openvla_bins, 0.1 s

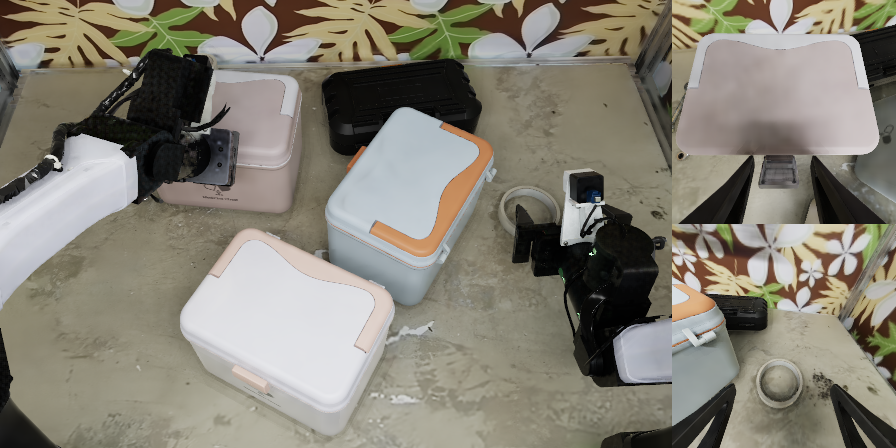R 295 -18 827, -3 -65 76, 99 -10 -5, 96. L -169 -91 808, 6 -10 99, 99 10 -5, 59. Camera 789, 0 -54 -84

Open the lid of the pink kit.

128 128 128 128 128 128 255 128 126 126 114 127 129 158
